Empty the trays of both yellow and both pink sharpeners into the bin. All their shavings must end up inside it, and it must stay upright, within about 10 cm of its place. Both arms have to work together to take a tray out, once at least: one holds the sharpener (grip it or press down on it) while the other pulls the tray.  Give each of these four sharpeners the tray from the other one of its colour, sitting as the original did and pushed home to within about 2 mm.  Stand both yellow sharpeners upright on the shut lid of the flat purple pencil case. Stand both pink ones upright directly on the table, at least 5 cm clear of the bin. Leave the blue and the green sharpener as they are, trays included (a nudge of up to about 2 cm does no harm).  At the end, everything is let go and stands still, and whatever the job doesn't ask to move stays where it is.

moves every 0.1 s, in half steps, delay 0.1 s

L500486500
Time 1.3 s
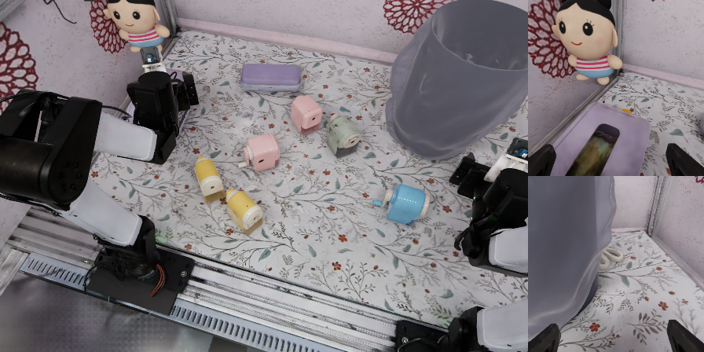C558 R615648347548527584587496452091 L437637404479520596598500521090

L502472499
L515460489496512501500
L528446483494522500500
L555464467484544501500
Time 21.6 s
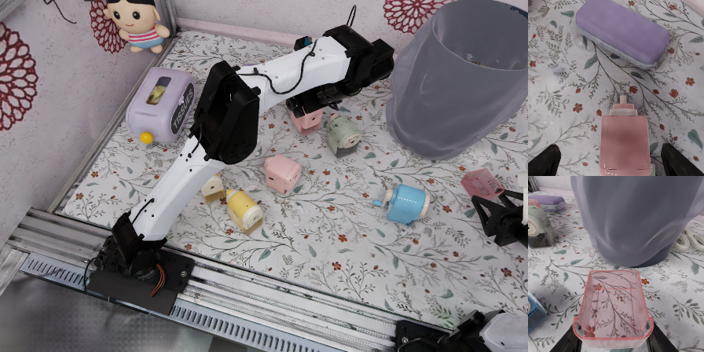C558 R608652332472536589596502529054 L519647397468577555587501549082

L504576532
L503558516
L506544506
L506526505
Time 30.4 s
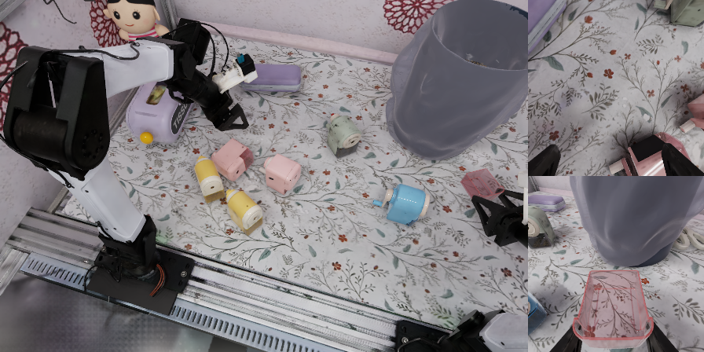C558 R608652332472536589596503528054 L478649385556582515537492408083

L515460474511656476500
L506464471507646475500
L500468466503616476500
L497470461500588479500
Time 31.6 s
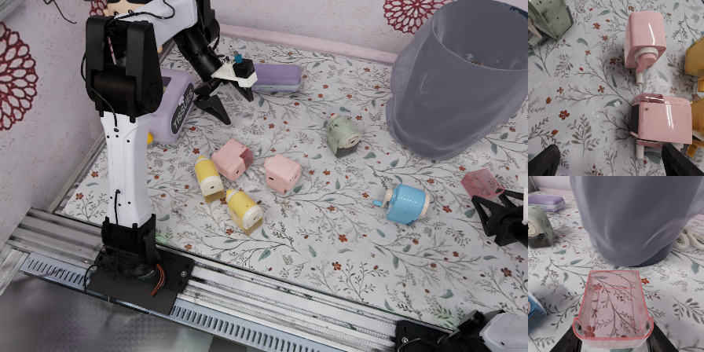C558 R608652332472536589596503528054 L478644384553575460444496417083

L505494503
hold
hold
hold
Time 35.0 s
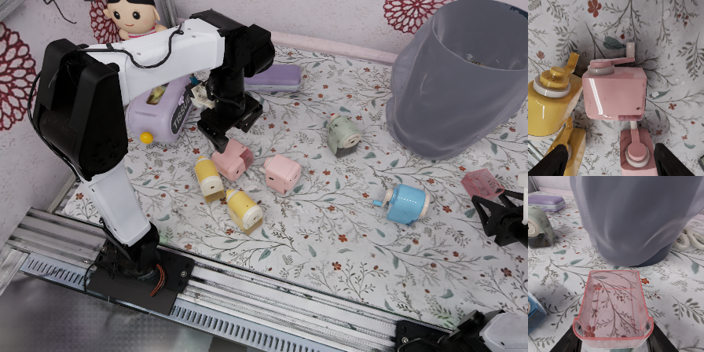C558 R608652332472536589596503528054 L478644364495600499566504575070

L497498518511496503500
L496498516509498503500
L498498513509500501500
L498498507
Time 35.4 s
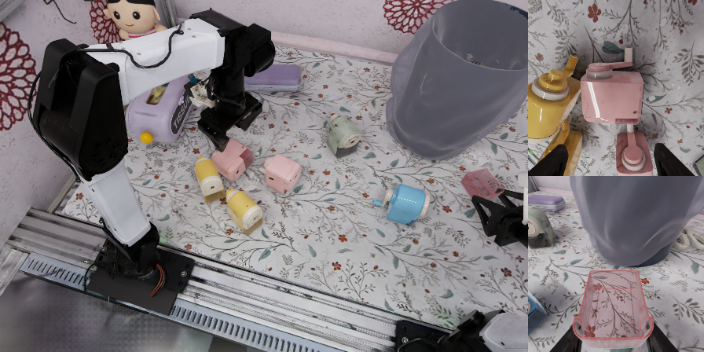C558 R608652332472536589596503528054 L478644366494600502564503577070

L501498504
hold
L499498496
L499498496
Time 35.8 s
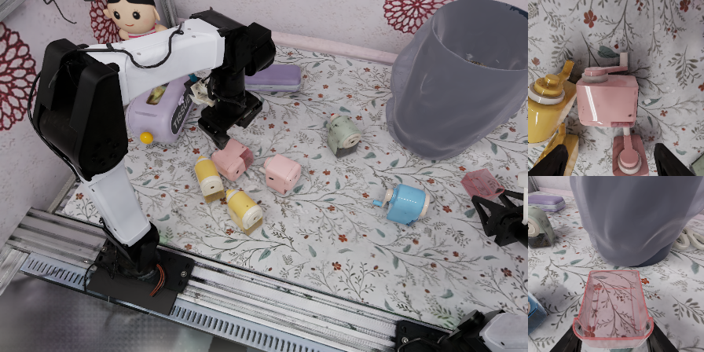C558 R608652332472536589596503528054 L478643367494600504564501577070

L499498496
L499498496
L499498496
L499498496
L499500496
L499502496
L499502496
hold
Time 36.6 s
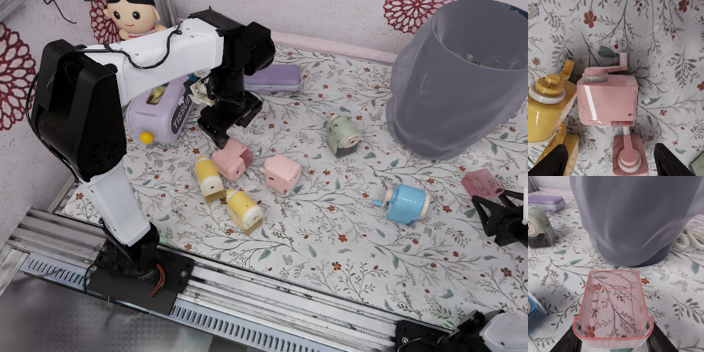C558 R608652332472536589596503528054 L478643367494600505564500577070

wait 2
L499502498498508501500
L499502498498516501500
L499502498501538502506
L500502500503558503506
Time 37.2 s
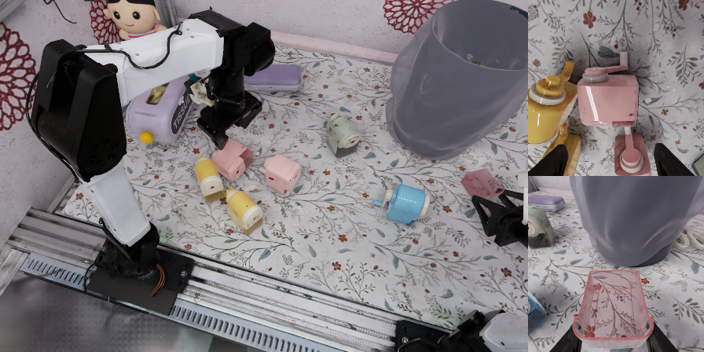C558 R608652332472536589596503528054 L477643367493600504567501575071

L501502504507578502511
L503500510509592501507
L505500511511600503510
L507502515513606502507
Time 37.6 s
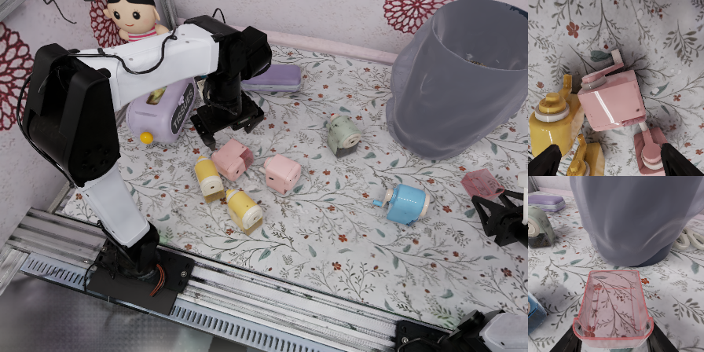C558 R608652332472536589596503528054 L477644365495600507588501548083

L507506515515608500506
L509510516515608500500
L512512517516608497500
L515514521515610495500
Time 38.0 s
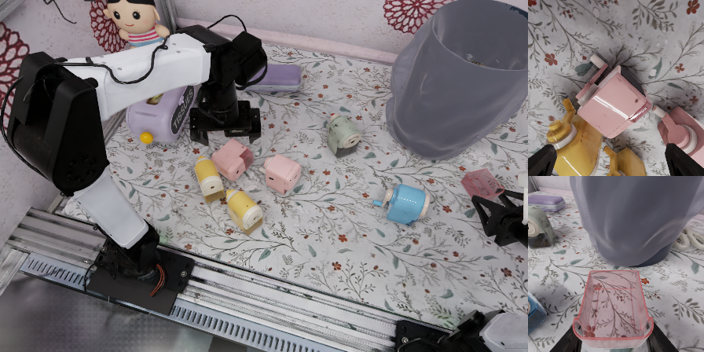C558 R608652332472536589596503528054 L476646363499599512600501500089

L515514521514602491500
L517512522512596490500
L519506519512578490500
L520502517510560491500
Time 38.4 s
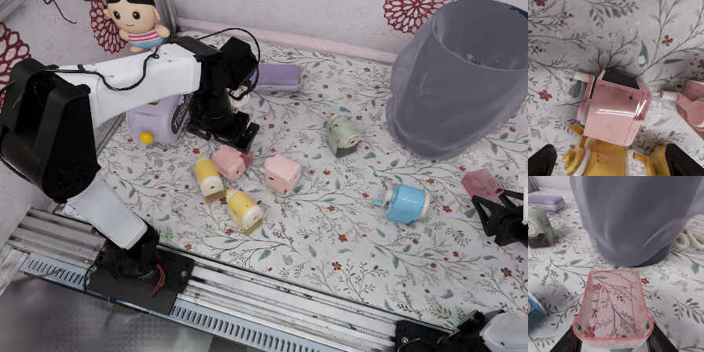C558 R608652332472536589596503528054 L474649363505599513589501455089

L521498514508538491500
L519496513508524491500
L517496514506512492500
L514496512504508493500
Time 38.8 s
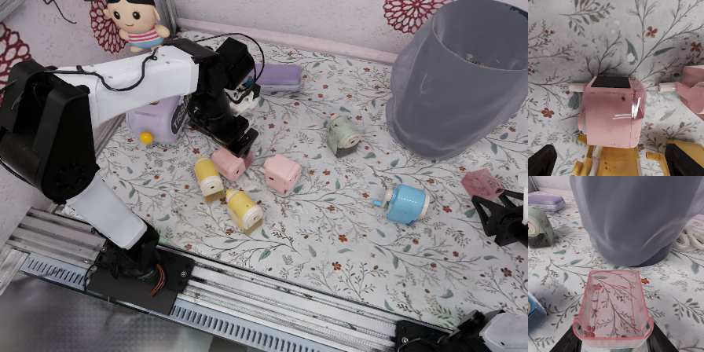C558 R608652332472536589596503528054 L475649363509599514579502439089

L514496512504504493500
L514496510503504491500
L512496511502502493500
L509496508
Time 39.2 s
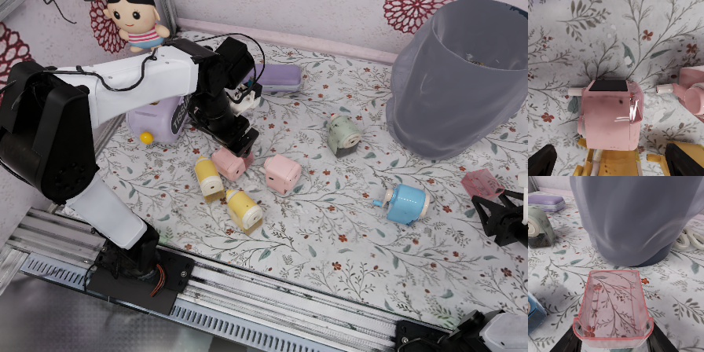C558 R608652332472536589596503528054 L476649363511598514578501437089

L506498505
L503498503
L503498503
hold
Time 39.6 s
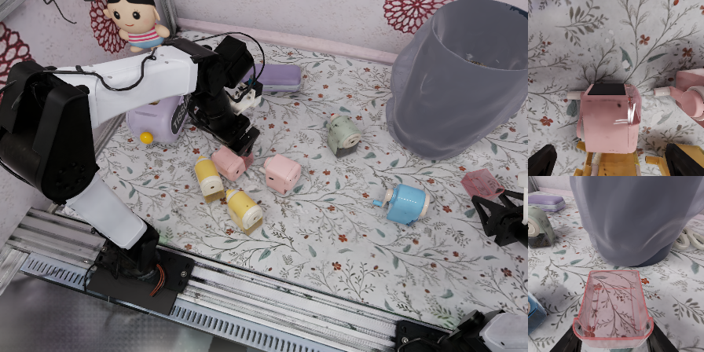C558 R608652332472536589596503528054 L476649364513598515577500437089

hold
L504512505
L504524507
L507546510500502500500
L509568508
L506576505
L506568505
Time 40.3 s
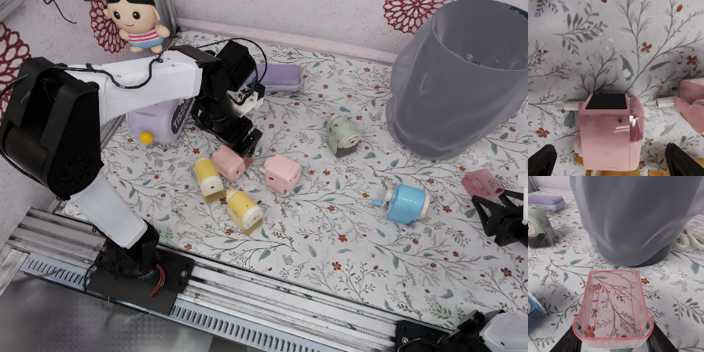C558 R608652332472536589596503528054 L478654366513598515577500436089

L506552506
L506546505
L502536499
L499528496
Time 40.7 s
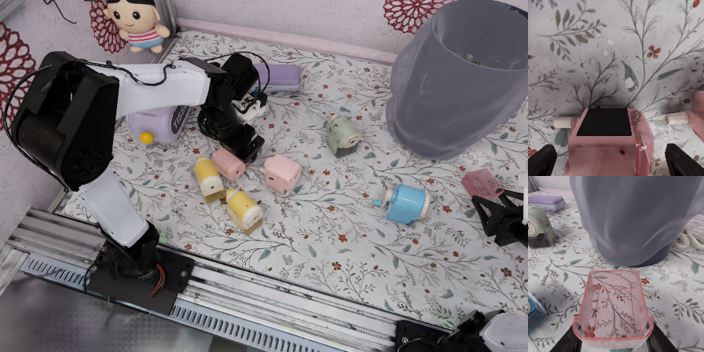C558 R608652332472536589596503528054 L479661367514598516577500436089

L498522492497502503492
L495520491497502503492
L494520487495502504487
L494520487495500504492
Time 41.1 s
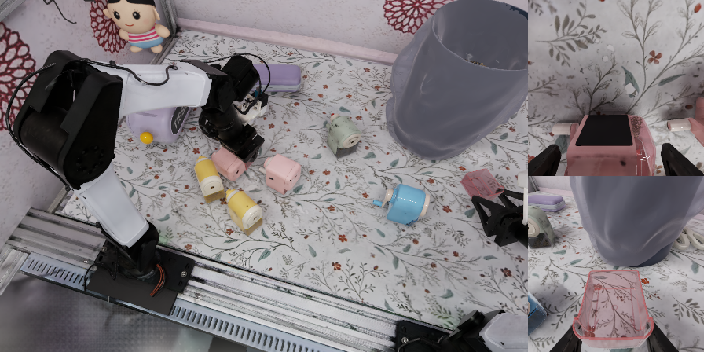C558 R608652332472536589596503528054 L479661368514597517577500436080

L494518487495500504460
L496512493497500503460
L499506496499500502467
L497506497499500502467
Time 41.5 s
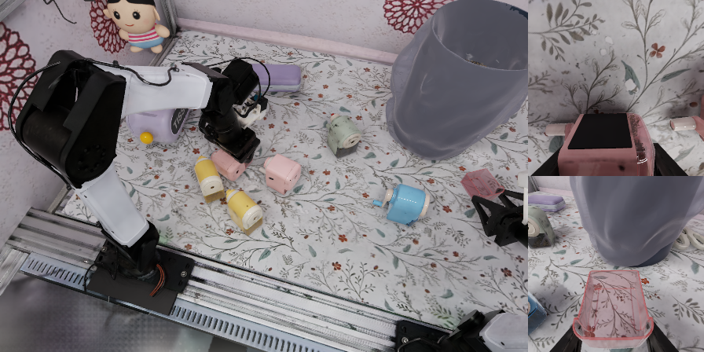C558 R608652332472536589596503528054 L479663367514598515577499436063

L500494500499500502468
L504484505
L511464515
L521444527
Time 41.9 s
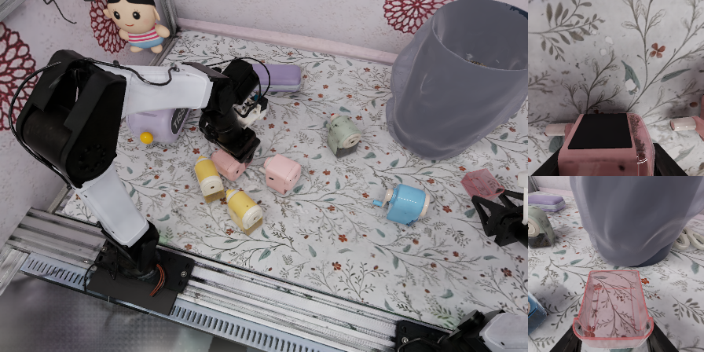C558 R608652332472536589596503528054 L479663367513598514577499436063

L531430539504504499490
L536428543505510496490
L528448529504530499490
L517468516500548500490
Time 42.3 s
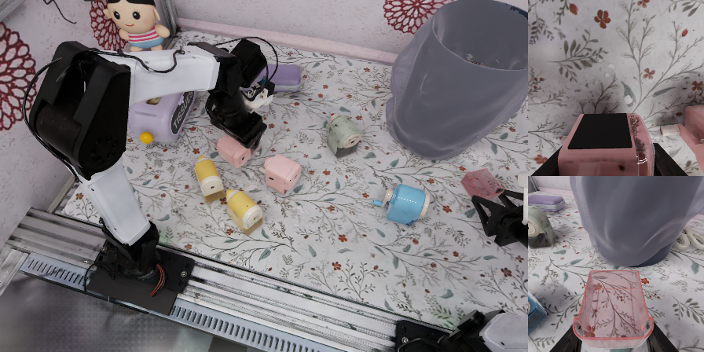C558 R608652332472536589596503528054 L483656373514598515575500434063

L509482503498564501490
L509484503499572498490
L509480508503576495490
L512478511505580494490
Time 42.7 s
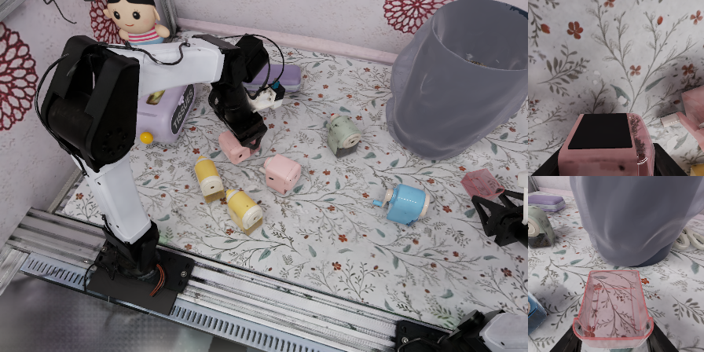C558 R608652332472536589596503528054 L483657373515599508554499416062

L514476510504582493490
L514478510504584493490
L513478509502584493490
L511480507502584493490
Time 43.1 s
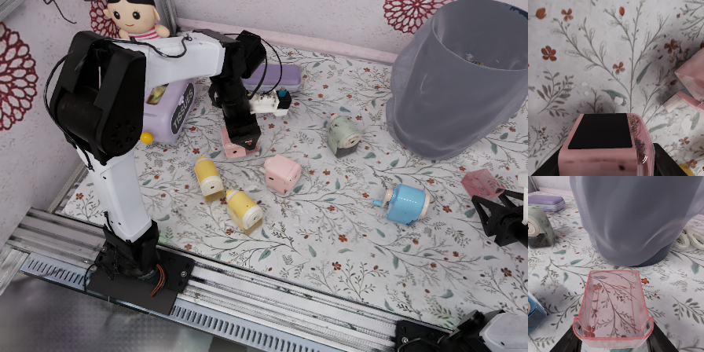C558 R608652332472536589596503528054 L483657374518598502519498402062

L512480505502582493490
L509480501500580494490
L509478501500566494490
L506478500500552494490
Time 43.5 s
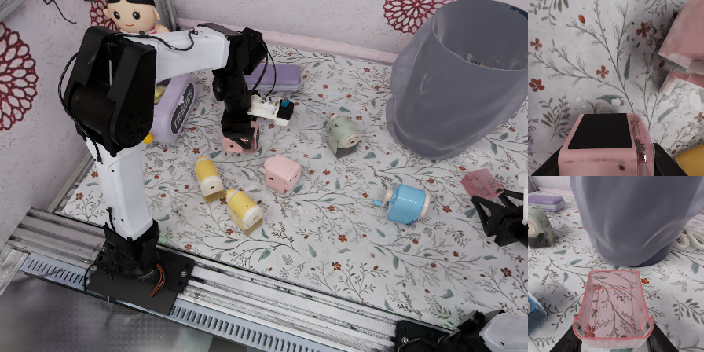C558 R608652332472536589596503528054 L484657375518598495481498402062

L504478499500534494490
L504478499498520494490
L504478501498510494490
L505478503498504494490
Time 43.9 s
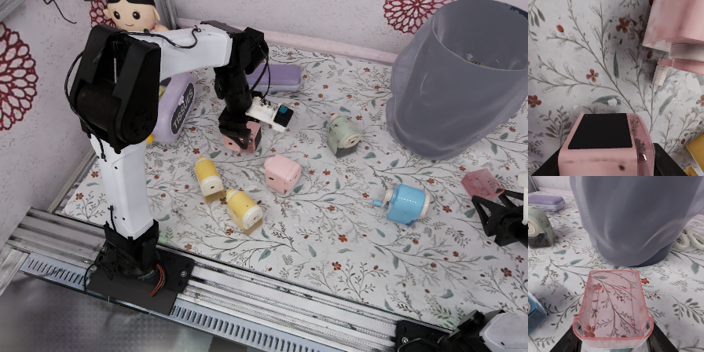C558 R608652332472536589596503528054 L483658375517598491464498407062

L505478503498502494490
L505478503498500494490
L505480503
L504488499
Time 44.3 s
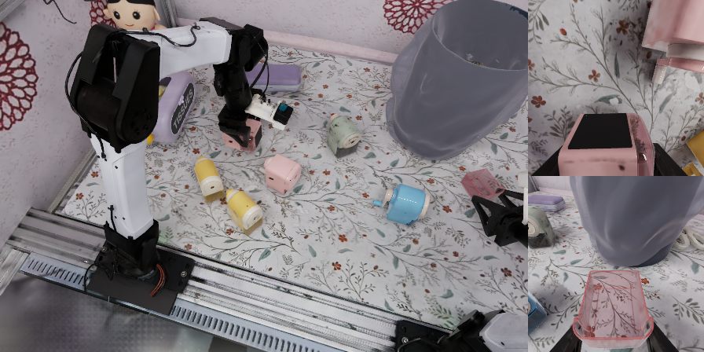C558 R608652332472536589596503528054 L483656376518598491463498407062

L501494498
L501496498
hold
L501496502
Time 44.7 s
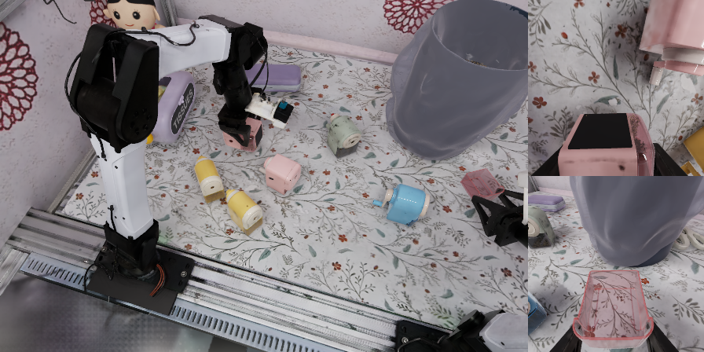C558 R608652332472536589596503528054 L484655375519598490463497407062

L501496502
L501496502
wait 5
L495508504
L490516507
L482528510
L477540507
L478548503
